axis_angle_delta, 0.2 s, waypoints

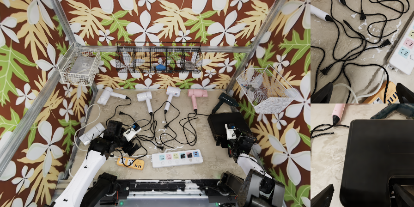R 281 -369 61, 80 6 -60, 7 -100 0, 95. L 210 181 155, 39 -48 -78, -77 -64 1, 95. Camera -108 68 887, 62 -1 -78, -1 -100 0

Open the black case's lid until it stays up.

right position: 0.0 0.0 0.0; rotation: -0.46 -0.89 -0.04 0.2; gripper: 9.0
left position: 0.0 0.0 0.0; rotation: -0.12 0.06 -0.99 0.1; gripper: 9.6
